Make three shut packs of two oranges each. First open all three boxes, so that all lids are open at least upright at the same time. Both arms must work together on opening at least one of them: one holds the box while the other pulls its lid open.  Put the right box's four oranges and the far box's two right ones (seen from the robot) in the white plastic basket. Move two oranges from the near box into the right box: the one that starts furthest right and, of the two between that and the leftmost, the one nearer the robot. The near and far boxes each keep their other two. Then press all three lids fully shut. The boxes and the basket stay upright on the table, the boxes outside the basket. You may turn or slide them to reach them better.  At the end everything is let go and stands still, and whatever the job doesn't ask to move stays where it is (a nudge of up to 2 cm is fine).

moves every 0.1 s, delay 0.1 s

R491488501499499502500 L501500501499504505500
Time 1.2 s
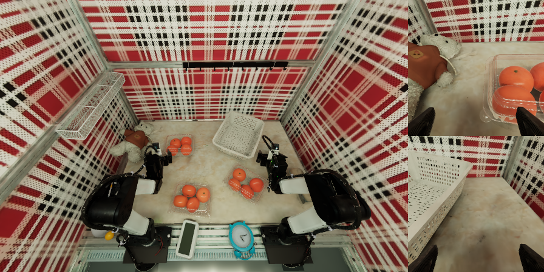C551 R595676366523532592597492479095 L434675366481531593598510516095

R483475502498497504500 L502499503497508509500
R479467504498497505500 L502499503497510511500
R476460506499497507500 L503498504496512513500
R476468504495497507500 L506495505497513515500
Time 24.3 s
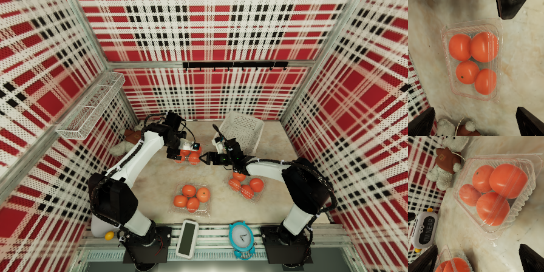C551 R500672352418548532558573538095 L470657357517593531482534408094

R494479502506500498500 L482517513491509499500
R495479502506500498500 L482518509490510499500
R495480502506501498500 L481517508490510498500
R495479502506501498500 L479518513490510497500
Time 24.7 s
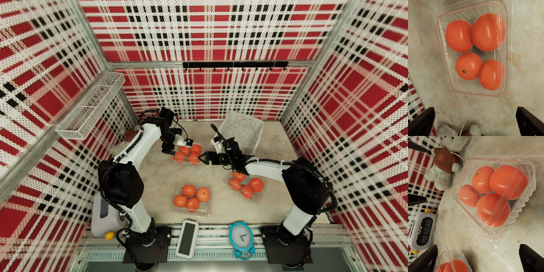C551 R499672352420550533560571538095 L463661365519595524476528407094

R495479502506500499500 L480518508490508498500
R495478503506500499500 L483517503490508498500
R495478502506500499500 L489513500491508498500
R495478502506500499500 L490511500492507498500
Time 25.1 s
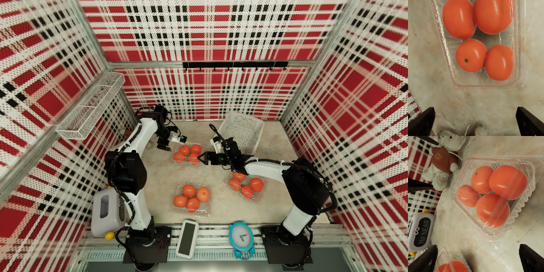C551 R499672353421552534561569538095 L455666372520596518471524407094

R495479501505500500500 L491512498492506498500
R496479502505500500500 L491512496491505498500
R496479502505500500500 L493510494492504498500
R495478502506500500500 L495509494492503498500
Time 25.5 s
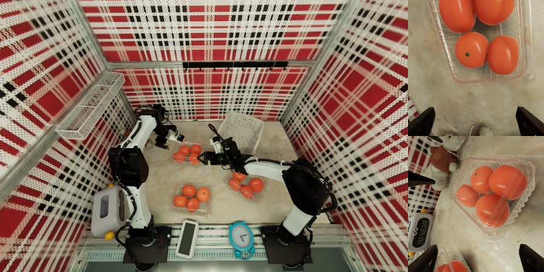C551 R498671353422553534563568537095 L452668375521597515467521408094

R496480501505500500500 L496509493492503498500
R497487501504500500500 L496509494493503498500
R500497501 L495510494492503498500
R500503500 L497509491493502498500
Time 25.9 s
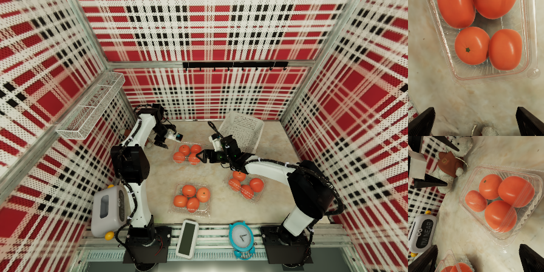C551 R497665353421550536561567542095 L450669377521597513465520408094

R500505499 L499507490493502497500
R500504499 L500506488493501497500
R500503499 L501506488494501497500
R500503499 L501506490494501498500
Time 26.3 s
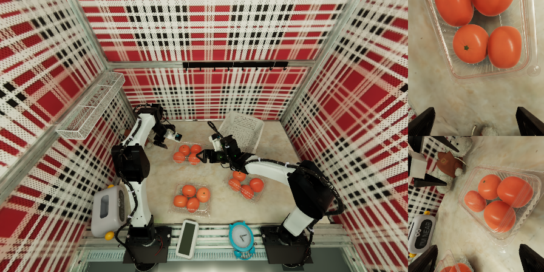C551 R497665353422550537562567541095 L449669377522597511465519408094

R500503499 L501507490494501498500
R500503500 L501506491495500498500
R500503500 L500505493496500499500
R500503500 L500503496
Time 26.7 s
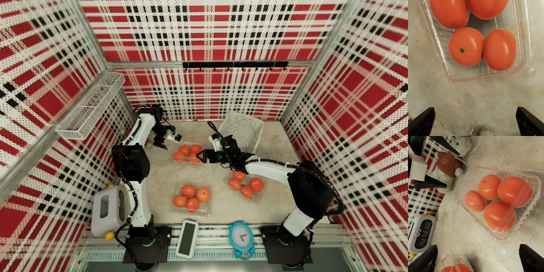C551 R497665353422550537562567541095 L450670376523597508464516408094

R500503500 L501503497
R500503500 L501502498
R500503500 L500502499
R500503500
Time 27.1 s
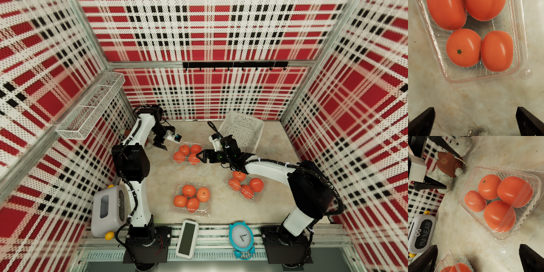C551 R497665353422550537562567541095 L450671375524597506464515408094

R500503500
R500502500
R500503500
R500502500
R500502500
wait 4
R499514498499501500500 L502510501501502500500
R497525496499502500500 L504519501
R497533495499503500500 L504523502501503500500
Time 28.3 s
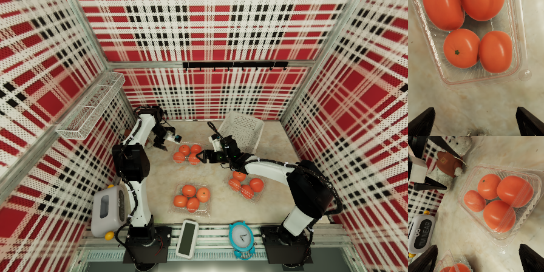C551 R497667353422550537562566541095 L450673374524597504464513408094

R497525497499503501500 L504514506504503500500
R497515502500503502500 L504508508505503499500
R496505505502503503500 L505506507505502499500
R497505505502502503500 L506504506504502499500
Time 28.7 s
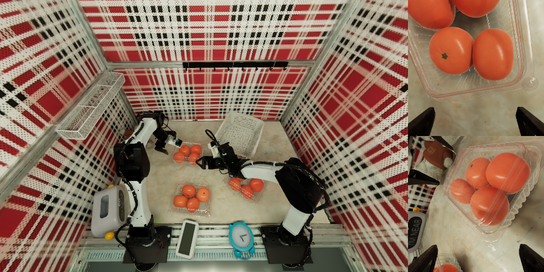C551 R496678351423553536564566539095 L450680373524597503463512408094

R498508502 L506502505504501500500
R499509501 L507499505504501500500
R499507501 L506500504503501499500
R498506501 L505498504
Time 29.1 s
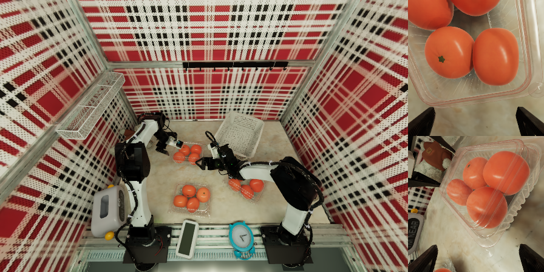C551 R496681351423552537564566540095 L450682374524597504462513408094

R498506501 L505500502
R498505501 L505500501
R499504500 L504500500
L503499499
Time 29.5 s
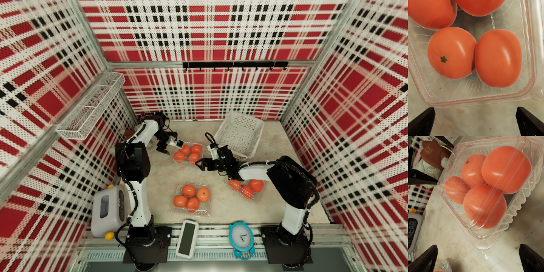C551 R495683351423551538564566540095 L451683375525597506462515409094

L502499498
L502499498
L502499498
L502499498
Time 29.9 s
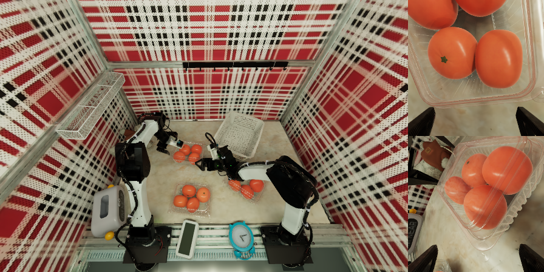C551 R495683351423551538563566540095 L451683375525597506462516409094

L502499498
L501499498
L500499497
L499499497
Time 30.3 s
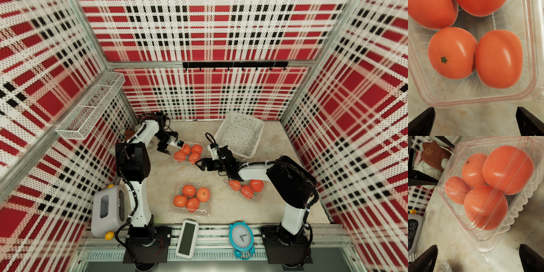C551 R495683351423551538563567539095 L452683375525597507461516409094

L499499498
L499499498
L499499498
L499499498
L499499498
L499499498
L499499498
L499499498
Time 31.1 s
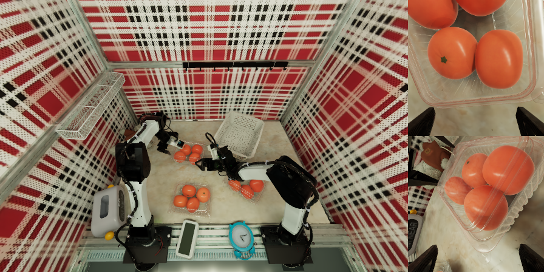C551 R495683351423551538563567539095 L452683375525597507461516409094

hold
hold
hold
hold
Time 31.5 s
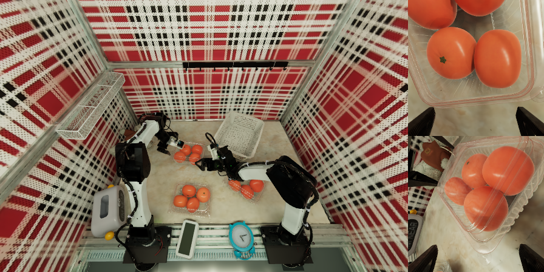C551 R495683351423551538563567539095 L452683374525597506462516409094

hold
R494500501 L501499501
R488500502 L503499500
R483498503 L506499500
R479492506 L509499500
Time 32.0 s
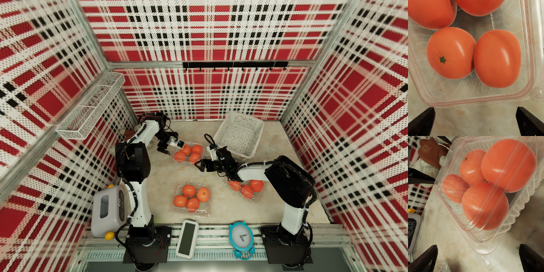C551 R494685350423552537564566539095 L452683374524597506462515409094

R477489508 L516498499
R475491508 L522498499
R478493508 L523498500
R479491506 L523499500
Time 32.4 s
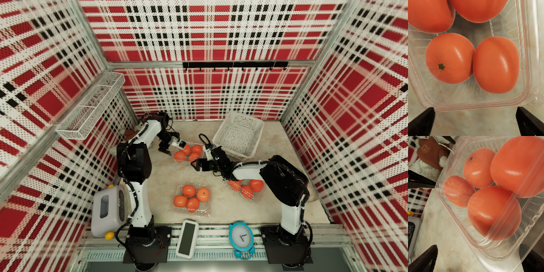C551 R488685352425553539566565538095 L454682374521598505462513409094

R481483501501498503500 L524492500504501493500
R482475498501497504500 L524486499508501490500
R488475495501492505500 L529486494506501485500
R493475492501488506500 L534487494505501481500
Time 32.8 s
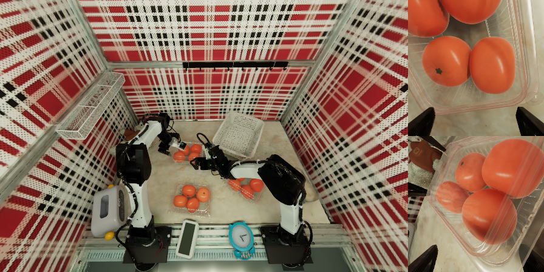C551 R488686354428556541569564535095 L453682370518598505462512408094

R499475489501483506500 L539487495503501475500
R505475486501479506500 L544489494502500470500
R506475483502477506500 L544488494502500469500
R504474480502476507500 L542487496503499469500
